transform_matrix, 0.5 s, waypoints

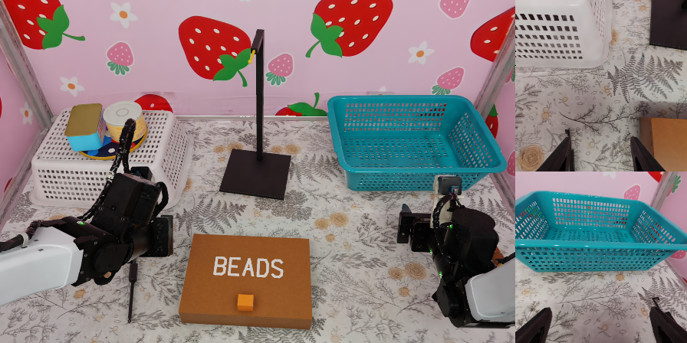R 366 -330 94, 94 -13 -31, -10 -99 11, 95. L 315 198 95, 66 -2 -75, -1 -100 2, 55. Camera -119 0 714, 69 1 -73, 1 -100 0
right matrix: 0.318 -0.105 0.942 0.366 0.074 -0.988 -0.135 -0.330 0.945 0.113 -0.306 0.094; gripper: 0.095
left matrix: 0.749 -0.010 0.662 0.315 0.003 -1.000 -0.018 0.198 0.662 0.016 -0.749 0.095; gripper: 0.055

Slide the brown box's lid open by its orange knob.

left matrix: 0.998 -0.049 0.049 0.200 -0.049 -0.999 -0.007 0.035 0.049 0.005 -0.999 0.124
